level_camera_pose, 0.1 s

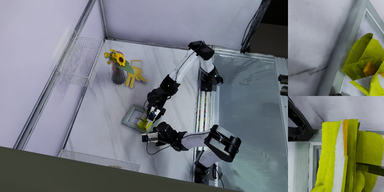R 38 1221 638, -37 81 -46, -89 -17 43, 32. L 40 1230 559, -57 66 49, -2 -61 79, 0. Camera 1264, 0 84 55, 100 0 0
R509805410463581454411483543032 L510807390443566549498439579000

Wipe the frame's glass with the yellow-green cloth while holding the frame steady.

R511807410465582456411485543029 L512811388446570547495442581000
